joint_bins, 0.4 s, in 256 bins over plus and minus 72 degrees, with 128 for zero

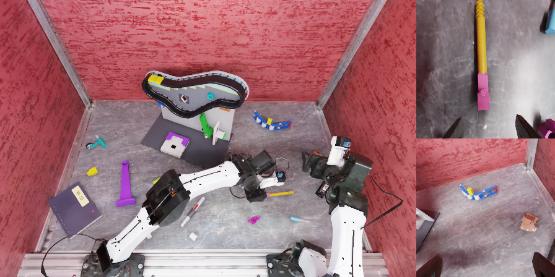R joints -24 52 42 -23 -24 0, 301 -375 230, 87 3 -49, -9 -97 -21, 91. L joints -61 138 118 -47 12 18, 243 -201 60, 0 -44 -90, -99 -13 6, 52. Camera -132 21 962, 57 -3 -82, -1 -100 3

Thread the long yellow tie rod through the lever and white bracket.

128 128 128 128 128 128 255 127 131 128 131 126 128 148
